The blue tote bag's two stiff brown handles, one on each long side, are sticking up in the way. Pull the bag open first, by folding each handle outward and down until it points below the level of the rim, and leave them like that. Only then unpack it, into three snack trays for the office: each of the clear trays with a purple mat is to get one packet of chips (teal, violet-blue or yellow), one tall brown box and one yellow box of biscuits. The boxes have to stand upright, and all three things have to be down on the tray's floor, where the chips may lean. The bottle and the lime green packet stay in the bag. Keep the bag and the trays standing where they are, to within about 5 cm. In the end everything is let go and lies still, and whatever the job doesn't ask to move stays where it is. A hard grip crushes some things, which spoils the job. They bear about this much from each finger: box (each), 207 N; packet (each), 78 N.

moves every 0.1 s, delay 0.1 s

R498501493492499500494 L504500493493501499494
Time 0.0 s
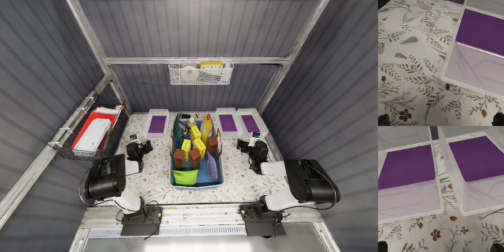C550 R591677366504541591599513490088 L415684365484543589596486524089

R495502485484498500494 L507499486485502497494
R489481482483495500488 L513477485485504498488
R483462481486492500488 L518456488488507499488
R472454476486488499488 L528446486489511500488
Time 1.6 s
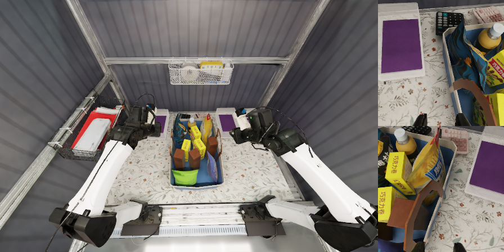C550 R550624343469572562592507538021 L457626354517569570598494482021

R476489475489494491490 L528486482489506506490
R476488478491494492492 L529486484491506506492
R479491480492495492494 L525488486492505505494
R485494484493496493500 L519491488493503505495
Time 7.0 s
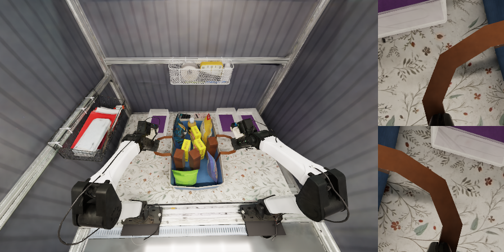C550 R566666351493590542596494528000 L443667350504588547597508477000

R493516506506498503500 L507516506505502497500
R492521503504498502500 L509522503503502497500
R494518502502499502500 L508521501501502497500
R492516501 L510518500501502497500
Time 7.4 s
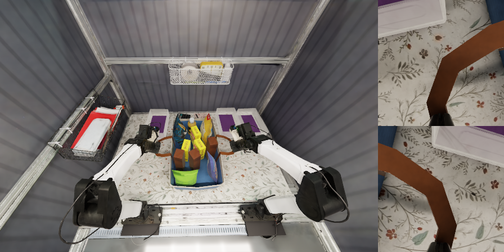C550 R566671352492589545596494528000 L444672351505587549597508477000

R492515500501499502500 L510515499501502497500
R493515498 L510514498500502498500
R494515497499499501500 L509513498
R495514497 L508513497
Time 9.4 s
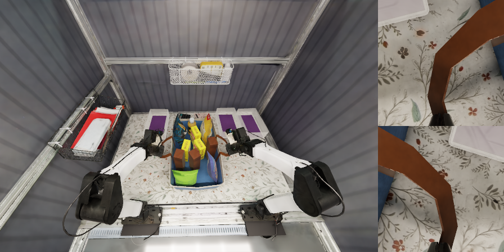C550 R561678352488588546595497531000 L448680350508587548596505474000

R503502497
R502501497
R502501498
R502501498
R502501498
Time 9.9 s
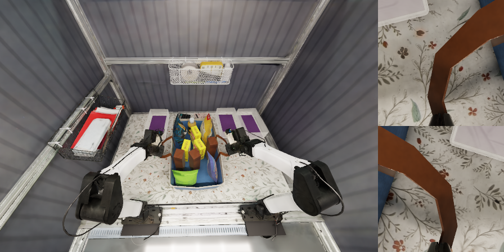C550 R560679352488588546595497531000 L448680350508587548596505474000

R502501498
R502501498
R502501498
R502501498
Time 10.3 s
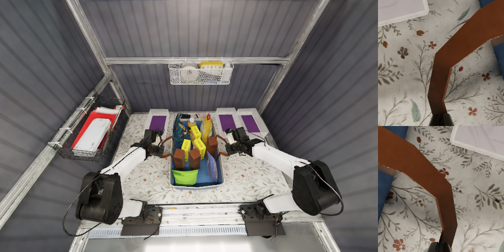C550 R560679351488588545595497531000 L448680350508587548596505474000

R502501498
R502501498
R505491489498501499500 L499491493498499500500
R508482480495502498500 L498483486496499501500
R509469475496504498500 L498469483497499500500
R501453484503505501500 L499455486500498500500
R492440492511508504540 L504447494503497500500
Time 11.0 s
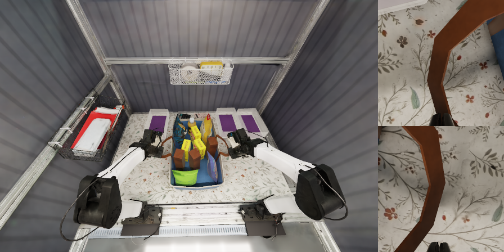C550 R566678342497594534595493529000 L448677346508589545597504475000

R486437492514511505540 L508448497503495499500
R475442483516511505536 L516453505502493499540
R466446477516511505514 L521455511502491499540
R464453477516509506507 L522459517502491499540
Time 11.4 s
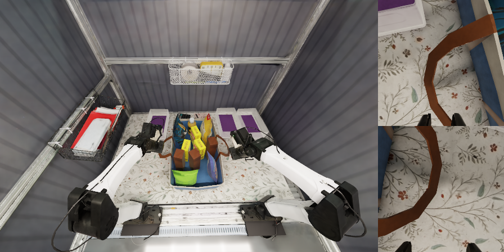C550 R563664334503592540596487523050 L453661348510586550597502477028

R467457482515510507500 L520466519502490500540
R471461486515511508500 L517470519502490500540
R475466492514510509500 L511477514502491501521
R472468491513509510500 L514479518503492500506
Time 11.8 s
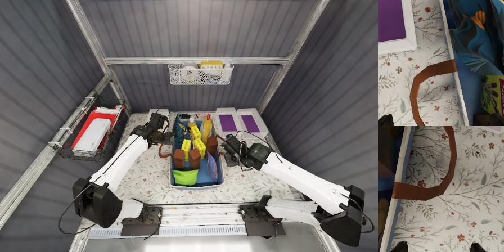C550 R554655324508588547596481520053 L463650354510584553598500482085

R469469488513508510500 L517482521503492500500
R461468483513506510500 L524482526504492500500
R467475489510506510500 L517485521504493501500
R468477489509507510500 L515489519504493501500
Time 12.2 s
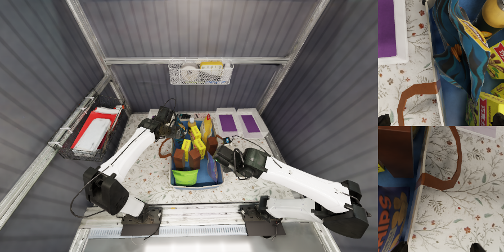C550 R546649317509583554596478517053 L471646361509582556599498487088

R466478487509507511500 L514491520504493501500
R459476482510505511500 L518492523505494501500
R463480485508505511500 L516493520505495501500
R467485489507506511500 L509498517504496502500
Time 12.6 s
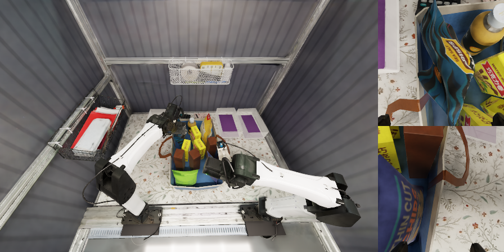C550 R537644311510580560596477515053 L477646366508581557600497491088

R470490492506506511500 L504499516504496502500
R470492492505504511500 L502500515504496502500
R471493493504503511500 L502500514504497501500
R474493494503502512500 L502498512504498501500
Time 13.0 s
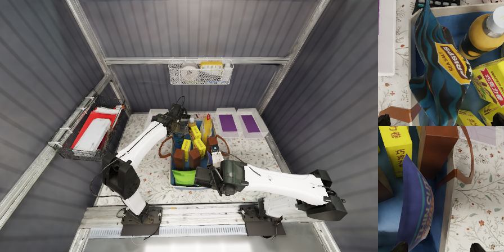C550 R531643308512577563596476511053 L479649369506582557600498493088

R477493496503502512500 L501496511504498501500
R480496499502502511500 L500495509504498502500
R482499501502502510500 L500495508503498502500
R482502502502502509500 L499494507503498502500
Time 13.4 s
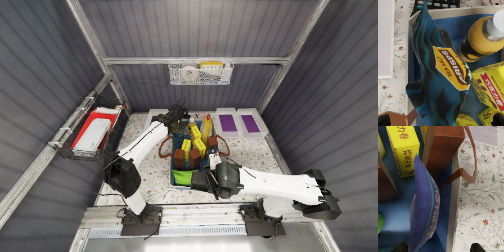C550 R528643307512576564597476510053 L480650370506581558600498493088

R482503502502502509500 L499493507503499502500
R482505502501502509500 L499492506503499502500
R483503502501501510500 L499492506504499501500
R483501502501501511500 L499494505503499501500
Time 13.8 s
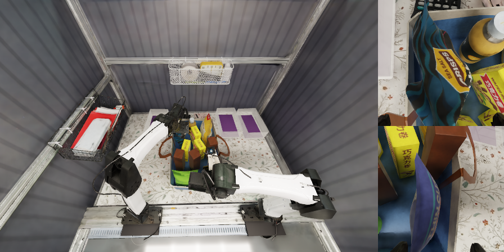C550 R528645307514575564596474509053 L480649371505581558600498494088

R484501501501501511500 L499497503
R485500501501501511500 L500497502
R485500501501501510500 L500498501
R485500501501501510500
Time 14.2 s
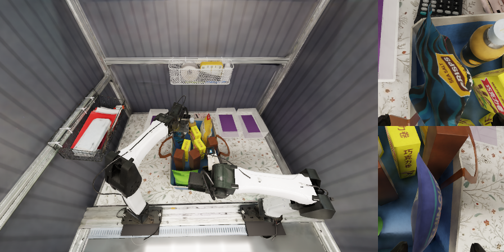C550 R527645307513575564596475509053 L480648372504580560600499495088

R486499501501501510500
R489499501501501508500
R492499500500500506500
R496499499500500504500
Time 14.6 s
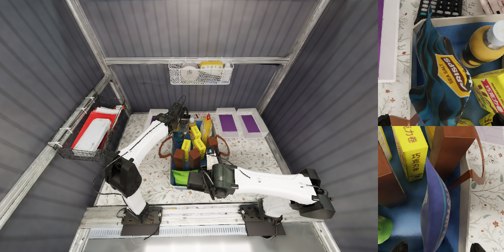C550 R524645308510575565598481508053 L480648372504580560600499495088

R498499499
hold
R501498499
R501498499
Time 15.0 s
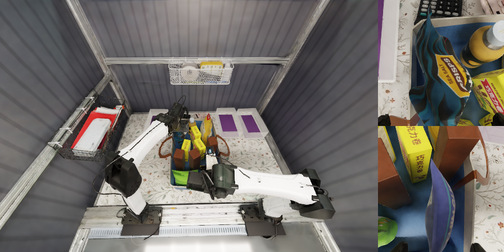C550 R523645308508575565598483507053 L480648372504580560600499495088

R501499499
hold
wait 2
R499507503500499500500 L500507505
R497513508500498501500 L499513511501500500500
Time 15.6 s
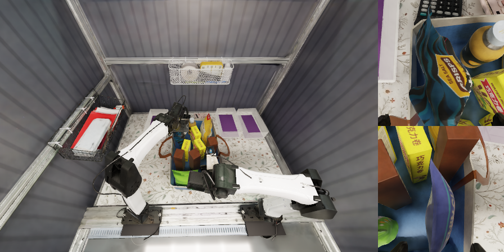C550 R524645308507575565598484507053 L480648372504579561600499495088

R498520513 L499523515
R498521516500497501500 L500529514
R497515513 L498525510
R496513512501498502500 L497521510
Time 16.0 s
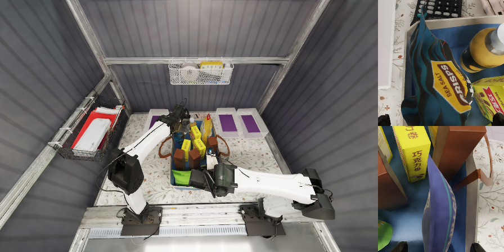C550 R525651310507576565598483509053 L481654375504579561600499494088

R495511511501498503500 L498516509500500500500
R498512511 L497516509
R498510510 L497517507
R497507509500500501500 L496517504
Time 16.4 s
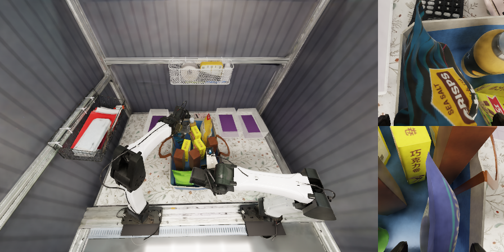C550 R525655313506576565598483510053 L481658378504579562600499495088

R498507508 L496515503
R499508508 L496515503498500501500
R500510507 L496515503
R500509507 L496515503
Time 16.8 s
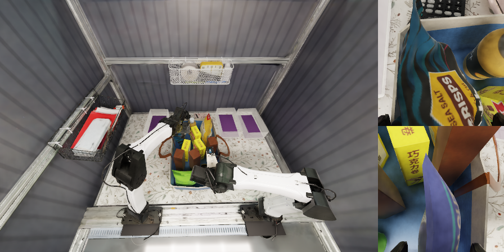C550 R526657314506576565598484510053 L481660379504579562600500495088

R499506505 L496513501
R499503504 L496511499
R498501503 L495509498
R499501503 L495509498
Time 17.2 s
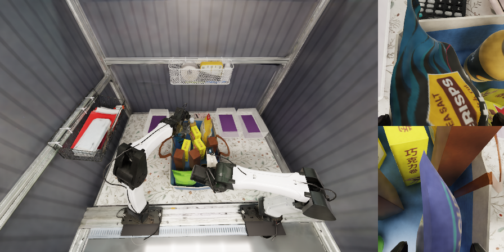C550 R526659315506576565598483510053 L481662380503578562600500495088

R499501503 L495509498
R499501503 L496509498
R500501503 L497507498
R500501502 L499504499
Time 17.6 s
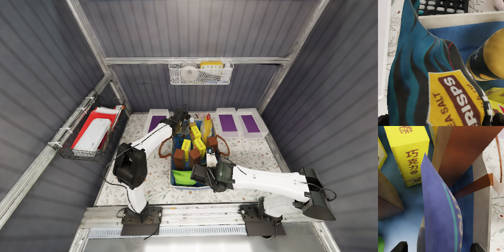C550 R526659315506576565598484510053 L480663380503579561600500495088

L499502500
hold
hold
hold
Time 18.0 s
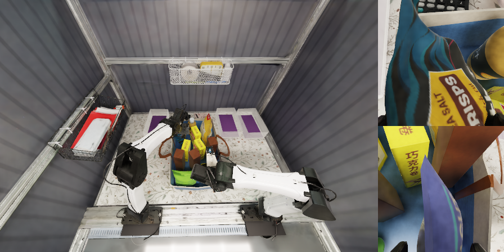C550 R526659316506576565598484510053 L480664380503580560600500495088

hold
R500501500500500499494 L500500500500500500494
R500501500500500499494 L500500500500500500494
R500501500500500499488 L499500500500500501488
R500501500500500499488 L499500500500500501488
R500501500500500499488 L499500500500500500488
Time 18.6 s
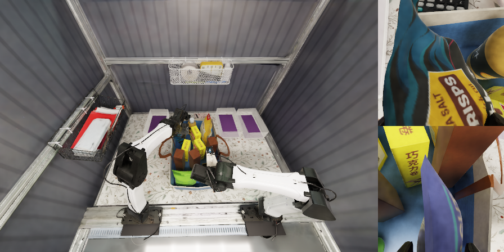C550 R526659316506576565598484510041 L480664380503580560600500494081

R500500500500500499488 L499499500500499500488
R499501500500500500488 L499499500500499500488
R499501500500500500488 L499499500500500500494
R499500500500500500488 L499499500500500500494
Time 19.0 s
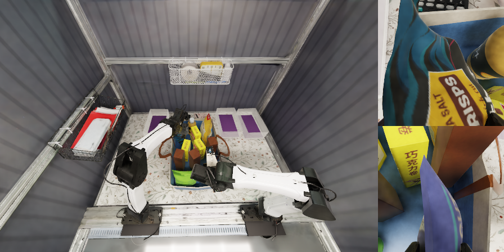C550 R526659316506576565598483510031 L480664380503580560600500494078

R499500500500500500488 L499499500500500500494
R499500500500500500488 L499499500500500500504
R499500500500500500494
R499500500500500500494
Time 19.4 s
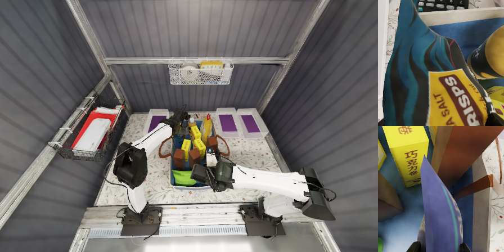C550 R526659316506576565598483510030 L480664380503580560600500494079

R503486499499500498494 L498488496498500501500
R506472497498499496504 L497476492496500502500
R505457497498498498500 L496463491496500502500
R506449497499498500500 L496455493
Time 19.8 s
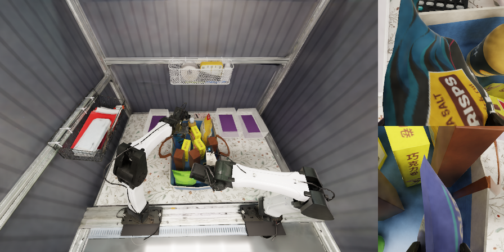C550 R525655316507577564598483511030 L480661379503581558600500494079

R509448497499496501500 L495455492498501501500
R512447496498495502500 L494456490497502500500
R513445495497493504500 L493458488496503500500
R515442495497492505500 L494458487496504499500
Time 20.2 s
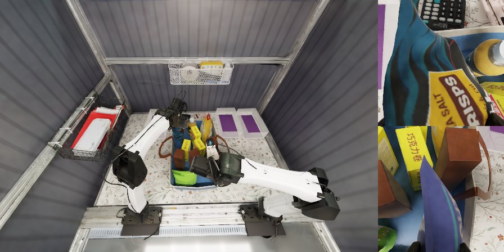C550 R524639315501578563598486515030 L478644379503581559600500494079

R517443493496490507500 L494457487496506498500
R518445491495487507500 L493458486495507497500
R523448493494485507500 L487455494499507496500
R525448495494484508500 L483453501502506496500
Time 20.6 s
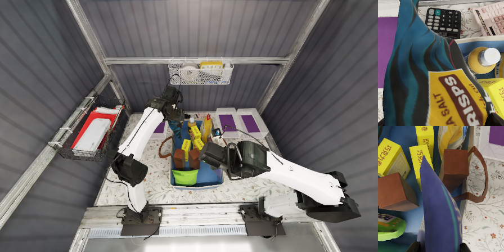C550 R527624315491580559597494522030 L475629378507580559600497491079

R528459499496485507500 L480463510505505497500
R528470500498484505500 L481473517507505498500
R523481499499485503500 L486487516505506499500
R524487506502487502500 L484492519506506500500
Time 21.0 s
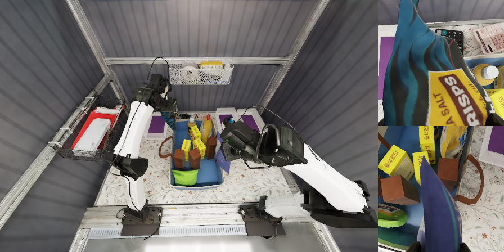C550 R536613317481582554595501532030 L466616383510575565599496490079

R527490513505489502500 L480492522508505500500
R529492517507491503500 L477490524510505500500
R526491522509492503500 L475494525511504501500
R521490527511493503500 L476495525511505501500
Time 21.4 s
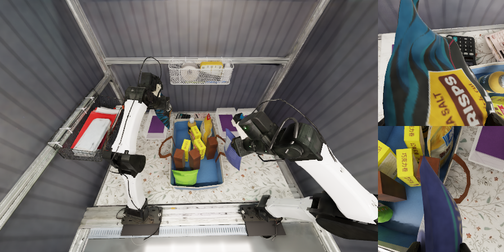C550 R548613321481583552594499535030 L456618389509574567599498490079

R519491532513493503500 L476494523512505501500
R512490526512493503500 L484483518514505500500
R510487528513494503500 L485484518514505501500
R511483533515494503500 L485485518515505501500
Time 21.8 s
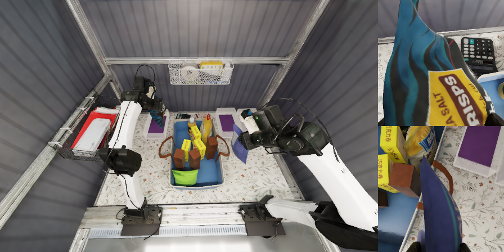C550 R557616330483581556594496535030 L445625395507573568599501489079

R515483538516496503500 L480488519515505501500
R512484533515496503500 L483486516514504501500
R509483534516495502500 L483488515513504501500
R508484538516494502500 L485491513511505501500
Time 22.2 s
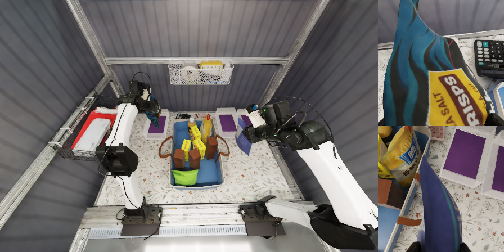C550 R565616339485577561594492533030 L436630399505571570599504489079

R512485544516495501500 L482498511509505501500
R509485538515496501500 L485493509509504501500
R508485538515495501500 L489494507507504501500
R511485538515496501500 L493493505506504501500
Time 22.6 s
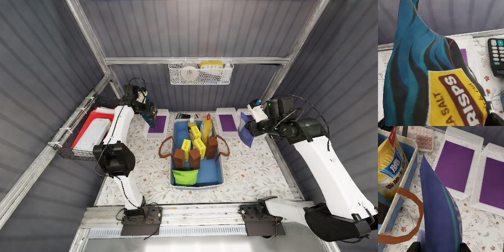C550 R571617349486574566594489533030 L428636401504571571599506489079

R516485543516497500500 L493497504505504500500
R511485534514497500500 L496497503504503500500
R510486533514496500500 L501493503504503500500
R513485535515496500500 L506487505506504499500
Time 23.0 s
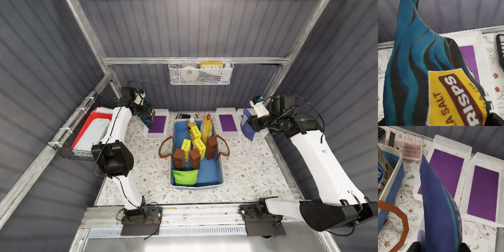C550 R577618359488570570594486531030 L423639401503571570599507488079

R520487541515497499500 L508487505506504499500
R522491544515497498500 L508487505506503499500
R521491544514496498500 L507488505505503499500
R520490543515496498500 L507488503504502499500
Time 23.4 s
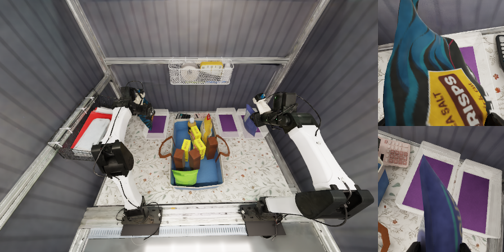C550 R585621369490568573594483529030 L424638402504570571599507487079

R521489542515497498500 L506490502504502499500
R521488542515498498500 L504490501503501500500
R521487542515498497500 L502492500
R514482533514498498500 L501493499
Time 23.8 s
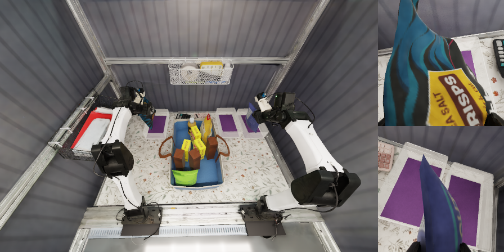C550 R594628379492567574594481527030 L424637403506569573599506486078

R514482531513499498500 L501494498
R514480529512499498500 L501495499
R516481529512500498500 L501497499
R516484527510501498500
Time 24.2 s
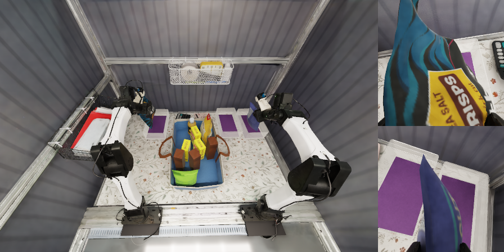C550 R600633386495567574595479525030 L424636402506568573599507486078

R511483521510500498500
R509480519510500498500
R508479516510500498500
R509478516510501498500
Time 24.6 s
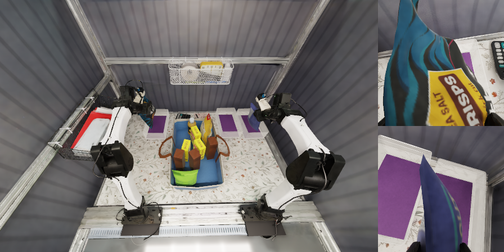C550 R603637390496568573595480524030 L425635402506568573599507486078

R508479515509501498500
R508480515509501498500
R508480514509501498500
R508481513508501498500
